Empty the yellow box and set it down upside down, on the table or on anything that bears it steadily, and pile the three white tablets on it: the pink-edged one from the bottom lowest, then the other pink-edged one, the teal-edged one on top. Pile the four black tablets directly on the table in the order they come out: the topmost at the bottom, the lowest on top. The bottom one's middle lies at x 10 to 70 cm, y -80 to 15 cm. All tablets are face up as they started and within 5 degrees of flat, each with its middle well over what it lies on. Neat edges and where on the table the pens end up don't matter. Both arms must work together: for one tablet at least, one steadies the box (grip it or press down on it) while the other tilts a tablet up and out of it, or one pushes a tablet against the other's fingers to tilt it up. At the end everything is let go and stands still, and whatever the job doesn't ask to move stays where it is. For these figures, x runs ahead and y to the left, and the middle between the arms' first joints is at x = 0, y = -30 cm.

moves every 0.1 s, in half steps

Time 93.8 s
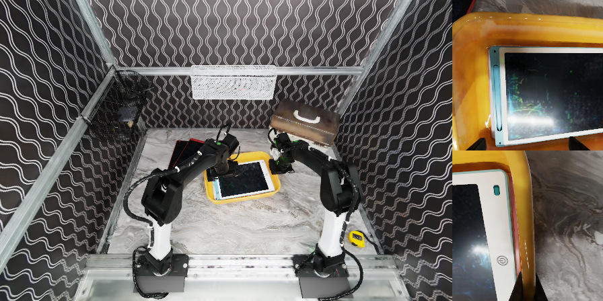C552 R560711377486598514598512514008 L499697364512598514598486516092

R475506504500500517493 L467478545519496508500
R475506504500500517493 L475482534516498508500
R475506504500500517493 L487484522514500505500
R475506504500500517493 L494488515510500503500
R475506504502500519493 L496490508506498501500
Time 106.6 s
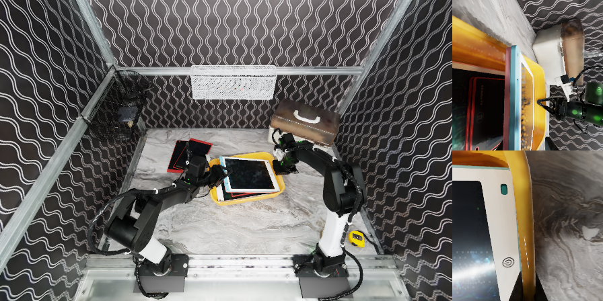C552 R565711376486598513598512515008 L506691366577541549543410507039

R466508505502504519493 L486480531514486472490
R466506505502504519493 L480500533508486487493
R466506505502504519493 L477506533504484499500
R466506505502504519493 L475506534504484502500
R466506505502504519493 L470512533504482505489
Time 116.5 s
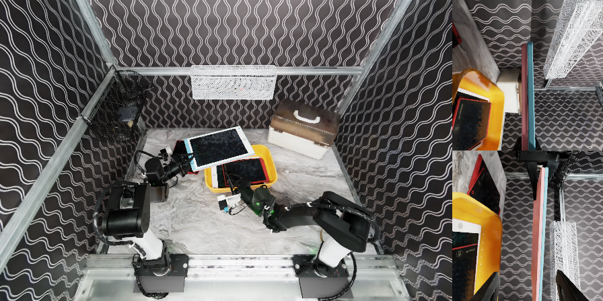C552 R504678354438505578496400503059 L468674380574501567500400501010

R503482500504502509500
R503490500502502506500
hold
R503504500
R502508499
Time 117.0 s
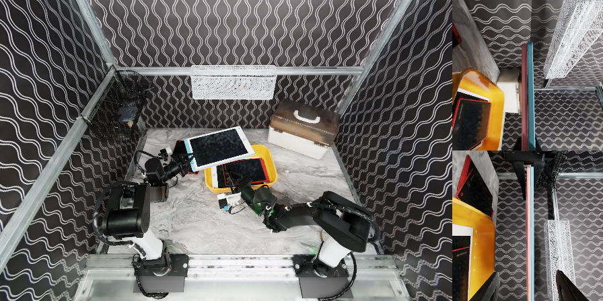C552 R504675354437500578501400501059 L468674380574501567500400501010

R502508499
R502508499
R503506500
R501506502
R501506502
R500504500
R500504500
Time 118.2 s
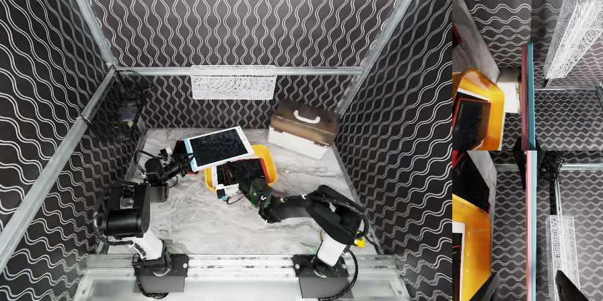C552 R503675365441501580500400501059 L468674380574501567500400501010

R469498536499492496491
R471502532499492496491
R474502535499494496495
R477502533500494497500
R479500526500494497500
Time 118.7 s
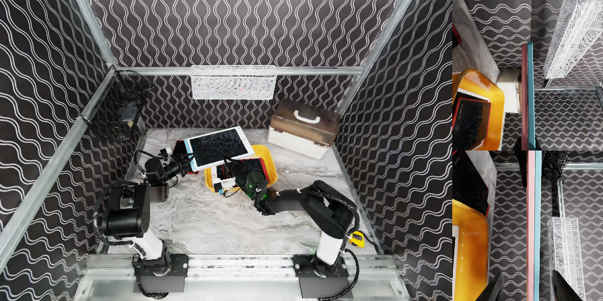C552 R500675371440502580499400502051 L468674380574501567500400501010

R481498522502494499500
R481498522
R482496519
R483498518502496499475
R483496518502496499475
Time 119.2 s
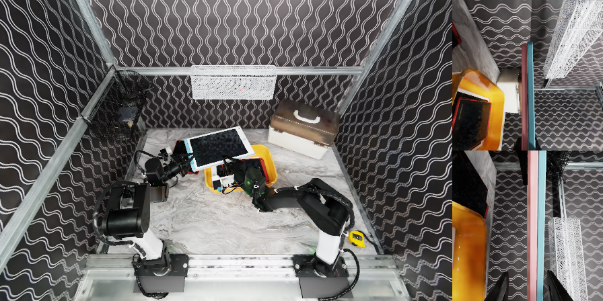C552 R498675374440502580499400502033 L468674380574501567500400501010

R486496515500496497461
R488496511500496497474
R490502507500496497490
R491504504502496496491
R491504504502496496491
R491502504502496496491
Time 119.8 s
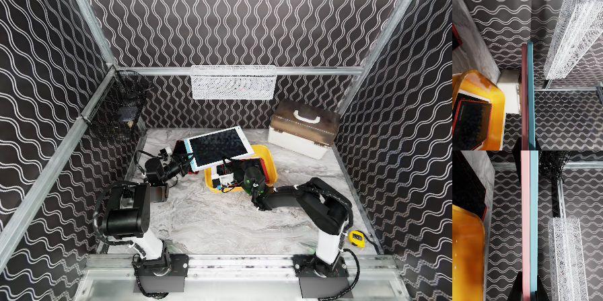C552 R498674375439501579500400502010 L468674380574501568500400501010

R491502504502496496491
R492502503
R494502502 L503498498
R496502501 L505498496
R497504500 L505500496
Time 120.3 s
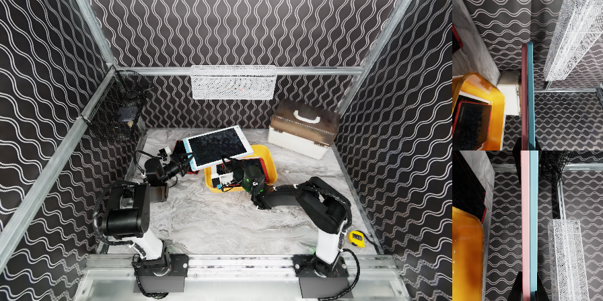C552 R497674376438501579500400502010 L467674380573501569500400501010

R497504500 L505500496
R499504498 L505500496
R499504498 L505500496
R500504500 L505500496
R500504500 L505500496
R501504502 L505500496
L505500496
R501504502 L505500496
R500504500 L505500496499502498540
R500504500 L505500496499502498540
L503502498498502501540
R503482500 L500506500500500503521
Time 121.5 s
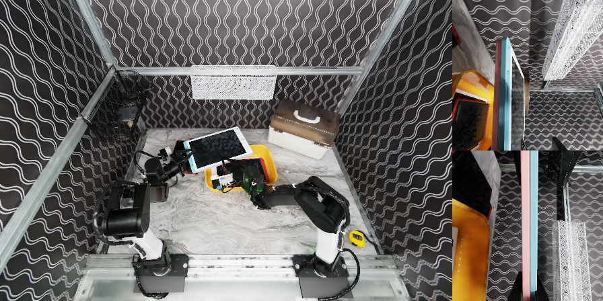C552 R497678376438505578495400503010 L468673380574500568498400502060

R502480499500500507491 L500506500501500504515
R502474499503500510491 L498506501501498504505
R502472499503500510491 L498506501
R502472499503500510491 L497506502
R502472499503500510491 L497506502
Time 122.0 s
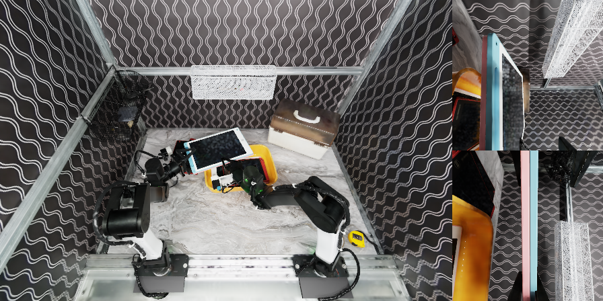C552 R497679376438507578494400504010 L468673380574500567499400500070

R502472499504500509491 L494506502
R502472499504500509491 L494506502
R502472499506500508491 L476506488
R502474499506500508491 L462506473
R502474499505500506491 L456508465
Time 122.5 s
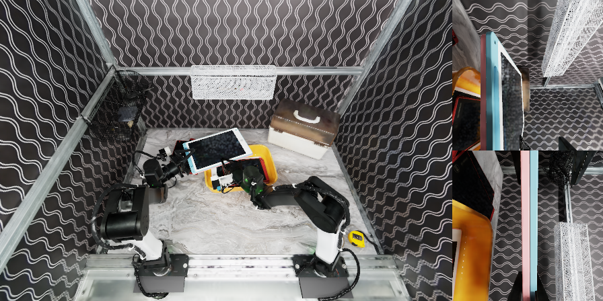C552 R496678375437506577496400504010 L467672377575499566500400499070

R504478502505502506491 L462512473
R504480502505504504491 L467514480494498499500
R505482504505504504491 L471518482493498498500
R505482504505504504491 L470518480493496498500
R505484504 L471518482493496498500
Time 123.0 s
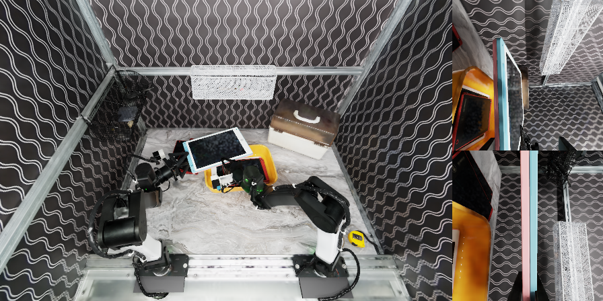C552 R497677376438505578497400504010 L462671373575499566501400497070

R503484500 L475520484492496496500
R499486498 L476520485490496497500
R498488497 L478522487489496496500
R498490497 L478522487489496496500
R499492498 L480526490486496495500
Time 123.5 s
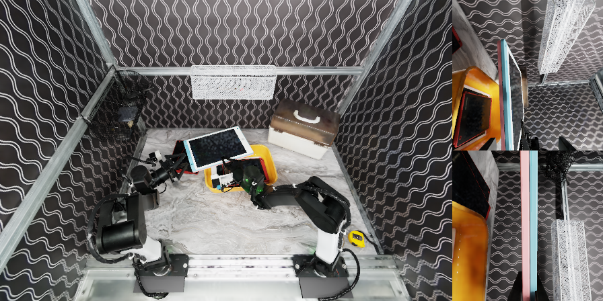C552 R497676376439504579497400503010 L459670370575498566501400495070

R499494498 L484526495486496495500
L488524497486496495500
L487526500486496495500
L488528501486494495500
L487528502486494495500
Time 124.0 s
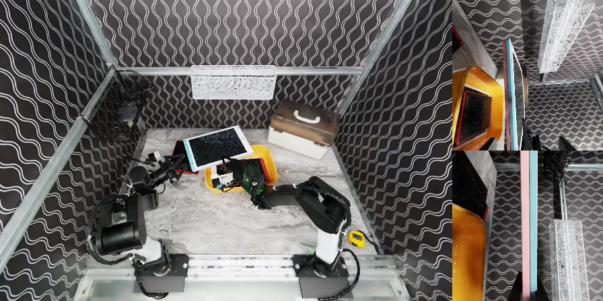C552 R497675376439502579498400502010 L458671369576498565501400495070

L490526503486494495500
L491522504489496496500
L495516504492496496500
L498512504493498498500
L500506503
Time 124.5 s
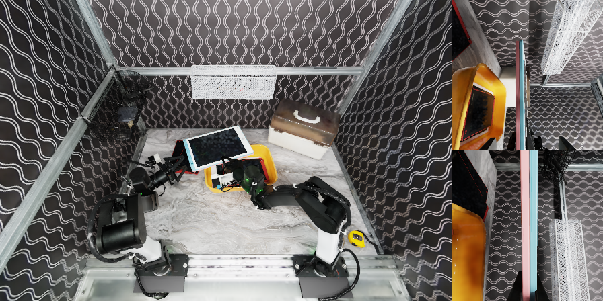C552 R497675376439503579498400502010 L458674369575500566500400500070

L498502504
hold
hold
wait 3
R519490498499502498491
R536478495
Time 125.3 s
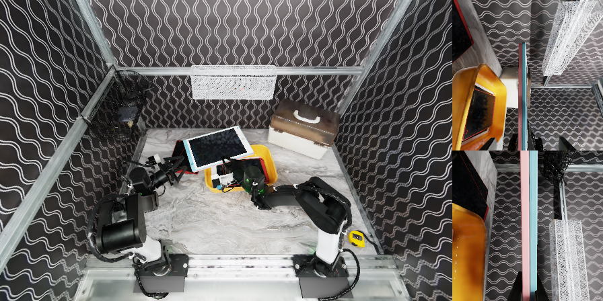C552 R498675375438503579498400502010 L457674369574501567500400501070

R557464492499506498491
R570454497499508498491
R577458499496510498491
R577470499494510495491
R574484499490510493491
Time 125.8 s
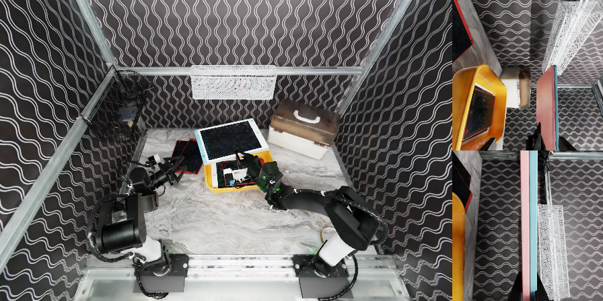C552 R513660374443497582502400498010 L457674369574501567500400501070

R570496497488508491491
R572502498487508490491
R574506502486510491491
R574506504487512492491
R576508508487514492491 L499500518501496504495
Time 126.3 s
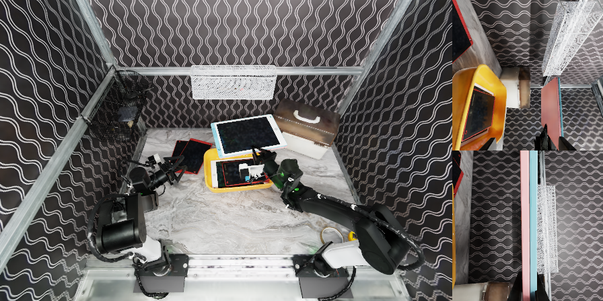C552 R529652373450498586501400498010 L457674370574501567500400501069

R579510508487514492491 L497500535502492509495
R578514511487514492491 L495502549502490513500
R580518512488516494491 L497508552503488518494
R579520515488516494491 L499516551502488519494
R579522515488516494491 L497518550500488520500
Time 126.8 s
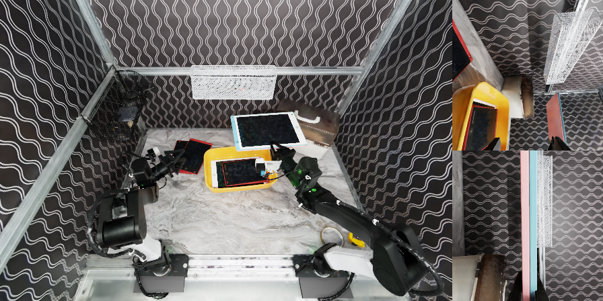C552 R547648374460497592501400498010 L456673379570504571507400499060

R580522520488518494491 L497518550499488521494
R580520522489518496491 L496518548498488524494
R577520525489518496491 L499520546498490524500
R576522530488520497491 L500524543498490527494
R576522538488520497491 L501526542498492527494
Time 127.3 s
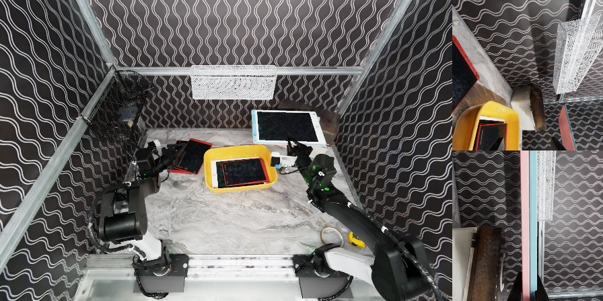C552 R565647378475498597500400498010 L455673389564512576520402499051

R574520542490520497491 L502524539496492528500
R571514554492522499491 L503524538496494528495
R565512566493522500491 L504524535496494531495
R561506574494522499491 L504526532496494531500
R562500581498524501491 L505526529496496531494
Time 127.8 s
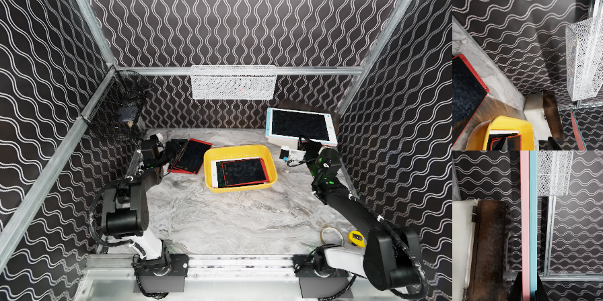C552 R579651386488504599499400504010 L455675397558523579536407501044

R561492587503526500491 L503526528494496532494
R559490588504528499491 L503526528494498532500
R560492590506528501491 L505526524494498535494
R564496587506528501491 L506526521494500535494
R563498583506528501491 L506526515493500533500
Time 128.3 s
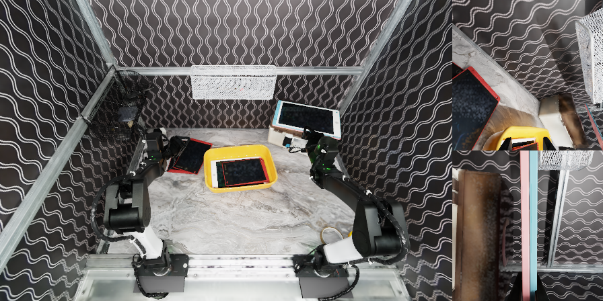C552 R589653401502505600499400505010 L456677403551534579552415503035

R548496564506522501491 L504524509494502525500
R538504554504516499491 L502524506493502523494
R529508545506512501491 L504522505494502522494
R526512548506508501491 L506518505496502521500
R525514543503508500491 L507514502496504518500
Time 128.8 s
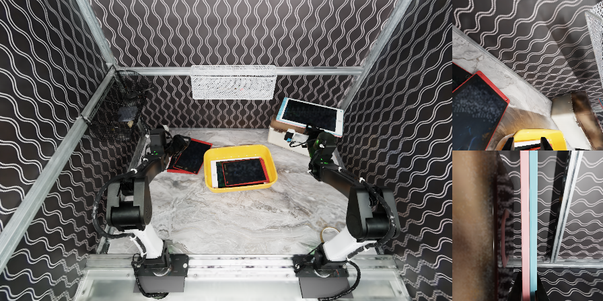C552 R594656408509504600500400504010 L456679405546542578562422506030

R523512540503508500491 L506512501496504515500
R519506536504506499491 L504512502497504512500
R517502535506506501491 L506512501498504511500
R517502532506506501491 L508512501497504510500
R518504534504506499491 L508510501497504510500
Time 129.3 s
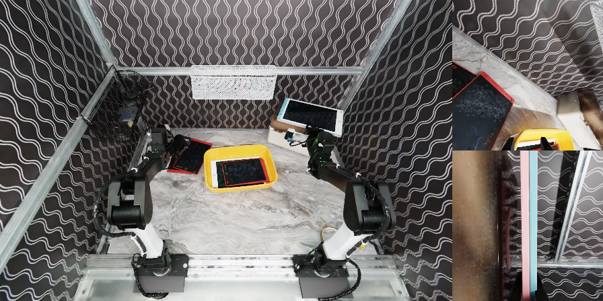C552 R596659411510504599500400504010 L456680406544546577567426506030

R517506532504506499491 L507506502497504510500
R515504529 L507504502499502508500
R511502524 L507506500499502506500
R511498522 L507506500
R511496522 L506506498
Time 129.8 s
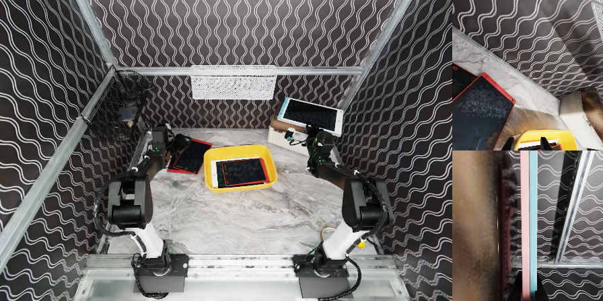C552 R597659413511503599500400503010 L456680406543548577568427507030

R510498517 L506506498
R509502508 L506504498
R505504504 L504504499
hold
hold
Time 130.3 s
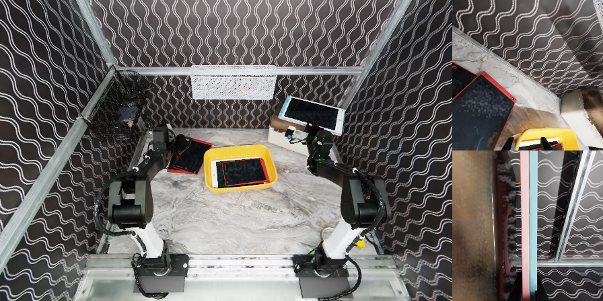C552 R598659415513503599500400503010 L457681406543548576569428506030

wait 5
R500512500
R500524500
R499534498
R498540497
R498536494
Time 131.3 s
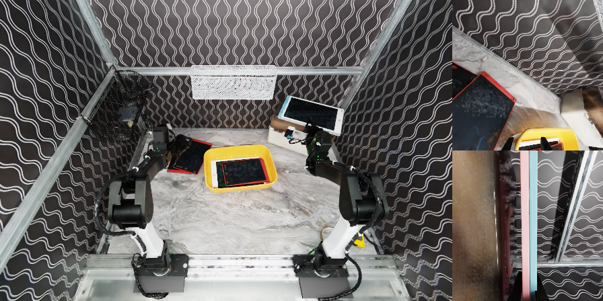C552 R598661416513501599500400501010 L457681406543548576569428506030

R498538491
R500542490
R499544488494498502491
R499548488493498500491
R499548488493498500491
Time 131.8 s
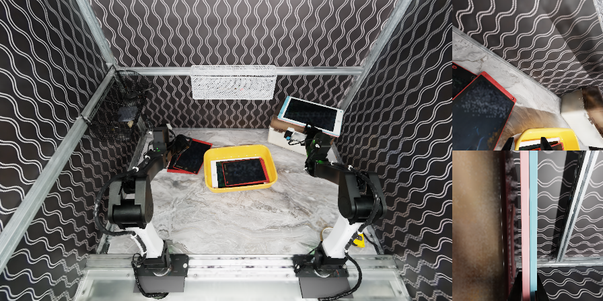C552 R598663416513499599500400500010 L457681406543548576569428506030

R500544490493498500516
R500540490493498500516
R497536490491498502538
R497552490484498502525
R498564491478498501514
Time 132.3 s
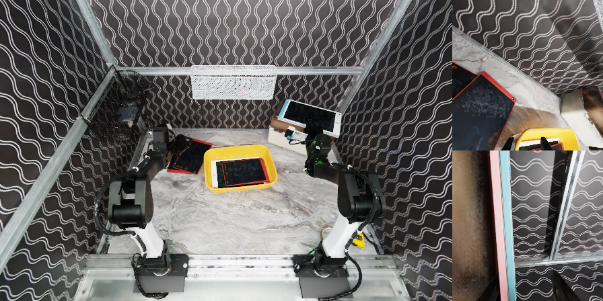C552 R598659416513493599499400493050 L457681406543548576569428506030

R497568492478498501500
R497566492478498501500
R498560494478500501500
R498548497481500502500
R499544498484500502500
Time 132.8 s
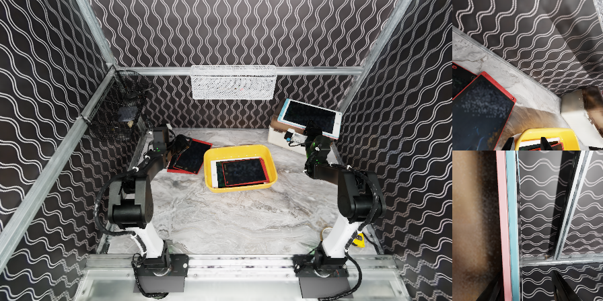C552 R598663415513496599499400496050 L457681406543548576569428506030

R499540498486500501500
R499530498488500501500
R498520501491500502500
R498510501
R498504501
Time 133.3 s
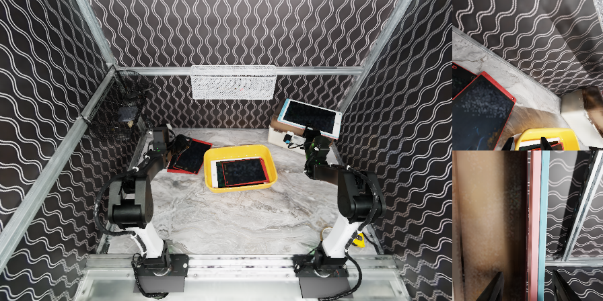C552 R598668415513503599499400503050 L457681406543548576569428506030

hold
R500494500
R498494501
R500494500
R500494500
R500494500
R500494500
R500494500
R500494500
R491494482
R483492465
R468492429
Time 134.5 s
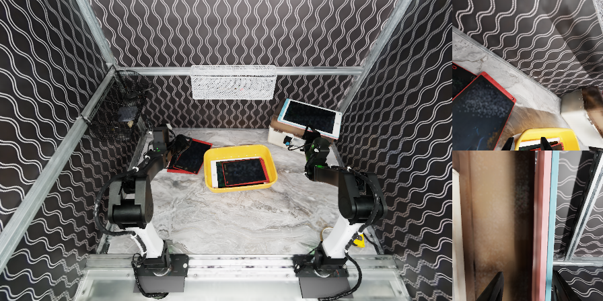C552 R598670412513505599500400505050 L457681406543548576569428506030

R453482405
R441476389508500501500
R442474383510502500500
R459492426501504512500
R471510469490508523500
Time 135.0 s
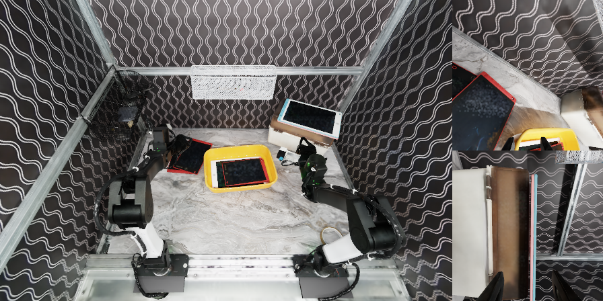C552 R585668392510504599502400504050 L457681406543548576569428506030

R481530502479510531500
R480546507469510536500
R476544505469510536500
R476544501469512536500
R475544494468514534500
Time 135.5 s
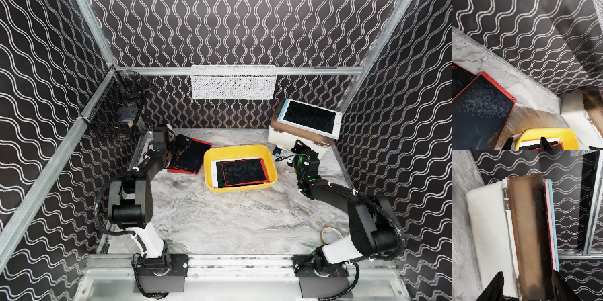C552 R580674393511522597523405519050 L457681406543548576569428506030

R476544491468514534500
R479542486467516533500
R480540483467518530500
R480536477469520529500
R481534474468520527500
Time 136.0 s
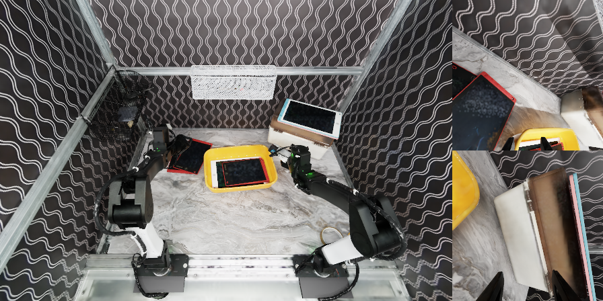C552 R575680390513541590543416533050 L457681406543548576569428506030

R484534472469522526500
R487532472468522524500
R487530470470522523500
R487530467469524521500
R487534467466524521500
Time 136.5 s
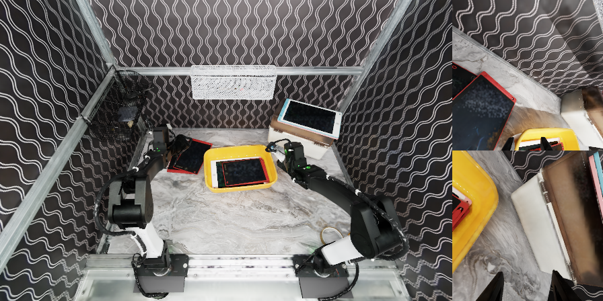C552 R571682386514557581560430539050 L457681406543548576569428506030

R487534470466524521500
R488536471463524521500
R490538470461524522500
R486538475459524526500
R483540478457522530500
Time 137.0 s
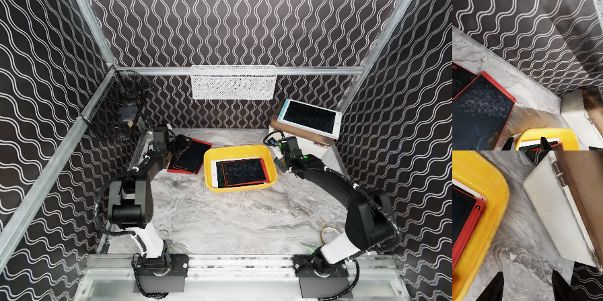C552 R569685384515572567576448539050 L457681406543548576569428506030

R481542482454524532500
R483542480451524535500
R484544485446528541500
R487546490443530548500
R487548490441534552500
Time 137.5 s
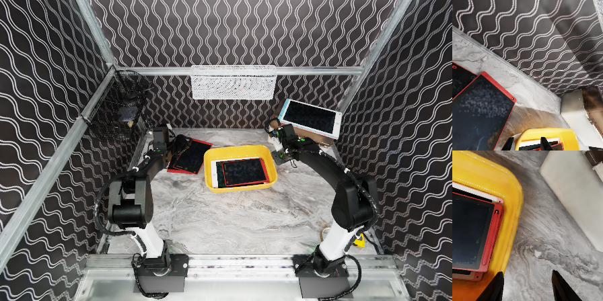C552 R565689387503588547591478534050 L457681406543548576569428506030

R484548485438534554500
R480542480435536557500
R477534477433538558500
R481526469447526543500
R484522462462514526500
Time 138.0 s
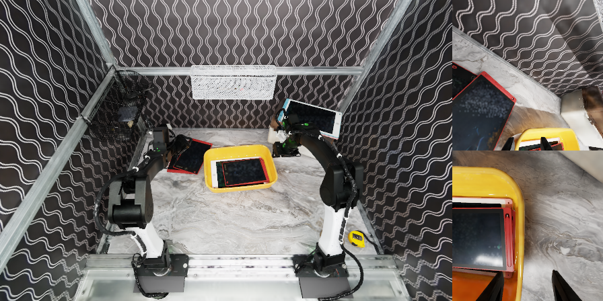C552 R564693390482596522598515513050 L457681406543548576569428506030

R486516458472504513500
R488512471480500507500
R491510479485500504500
R492510483490498503500
R495512486491498502500
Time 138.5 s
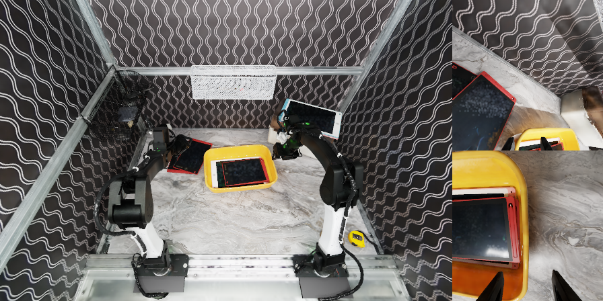C552 R563693387478596516597520510050 L457681406543548576569428506030

R497512490493498500500
R498510494
R499504498
hold
R498494504
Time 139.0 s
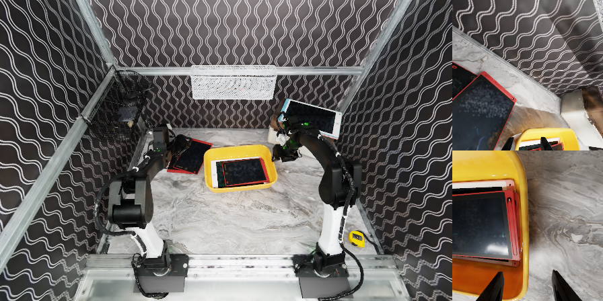C552 R563695386478597512597521509050 L457681406543548576569428506030

R500496503
hold
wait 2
R490534507
R480570513
R475600517
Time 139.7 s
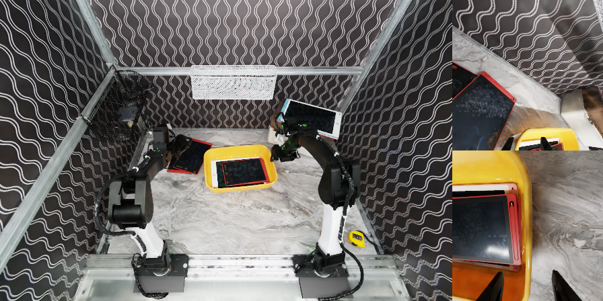C552 R561699387478597513597521511050 L457681406543548576569428506030

R475620517
R485588516502502499496
R495550516
R501516514507504500491
R504506512506504501493
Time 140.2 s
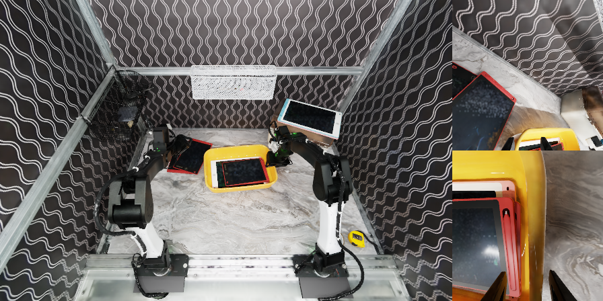C552 R558711388478597513597521512043 L457681406543548576569428506030

R505508504
R506508498
R508508497
R508508497
R506502498499502498494
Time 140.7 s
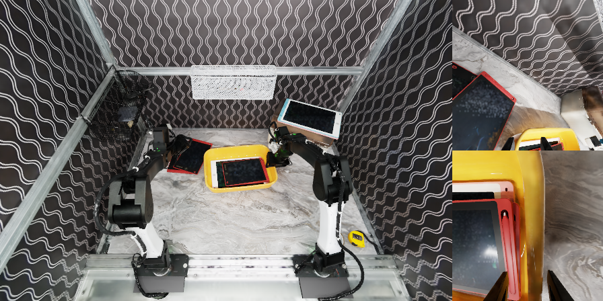C552 R558712388478597513597521511040 L457681406543548576569428506030

R506498501502502499494
R506496501502500499490
R506496501502500499493
R503494500502500499468
R503492500502500499472
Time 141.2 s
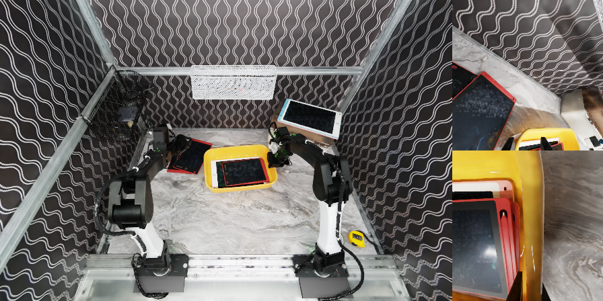C552 R558713388478597513597521510009 L457681406543548576569428506030

R503492500502500499489
R501492502502498499494
R500492500502498499494
R500492500502498499494
R501492502
R501492502
R500492493
R495492484501496502494
R493494465500494500494
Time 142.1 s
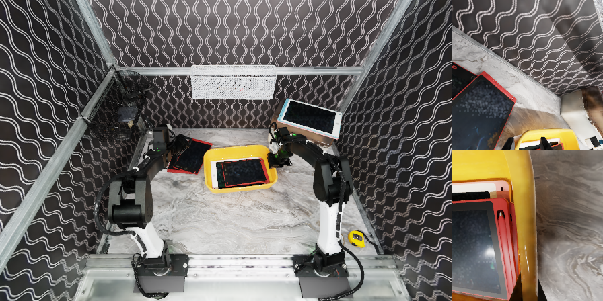C552 R559713387478597513597521509007 L457681406543548576569428506030

R493494450500492500494
R485494434501490502494
R478494421501488502494
R475494441501488502494
R475492471502490503494
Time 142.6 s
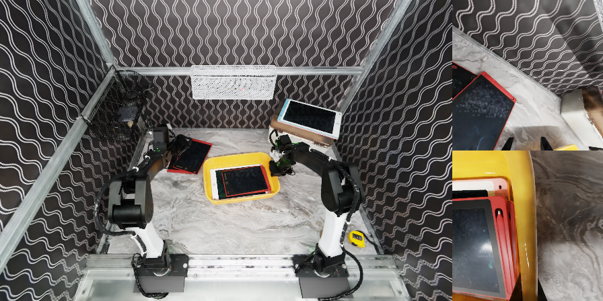C552 R559713375480597512597519513007 L457681406543548576569428506030

R482492506502496503494
R489492526
R491492524
R490492523
R488496517502502506494
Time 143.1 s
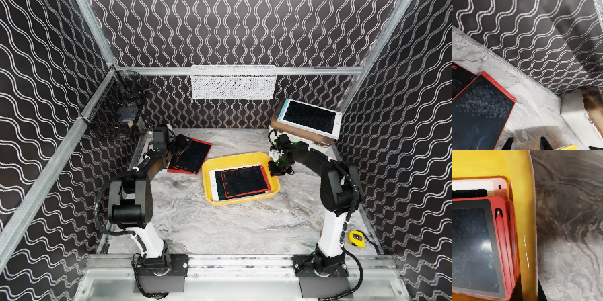C552 R558712376480597512597518515007 L457681406543548576569428506030

R488496517502502506494
R488496517502502506494
R489496516502502506494
R488498511502502506494
R490496510502502506494
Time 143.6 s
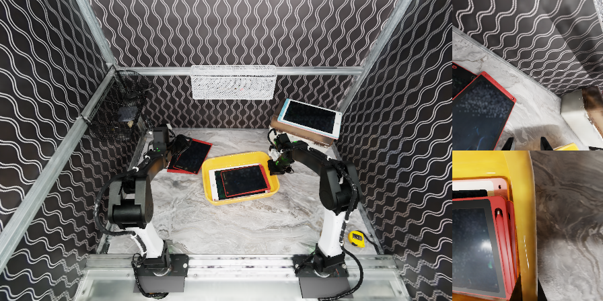C552 R558712377480597512597518515007 L457681406543548576569428506030

R490496507502502506494
R493496508502502506494
R492496506502502506494
R492496506
R492496506
R494496505
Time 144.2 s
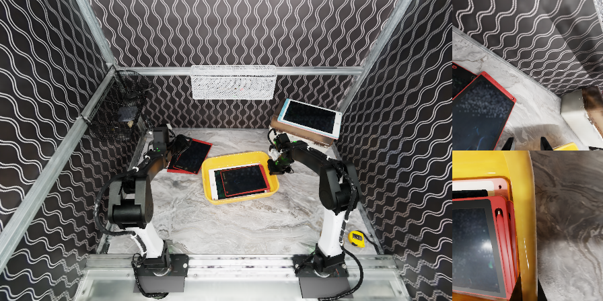C552 R557712377479597512597519514007 L457681406543548576569428506030

R494496505
R495496504
R495496504
R497496502
R497496502
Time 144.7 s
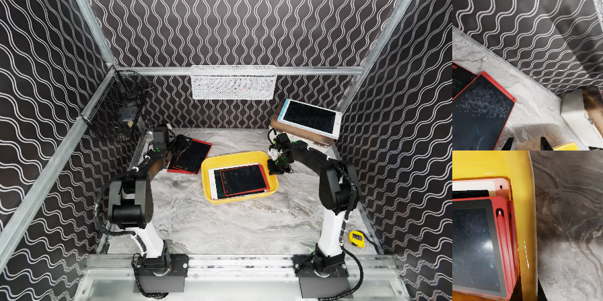C552 R557712377478597512597520514007 L457681406543548576569428506030

hold
hold
hold
L511510514492502503500
L520522530483502508500
L529534541476504511492
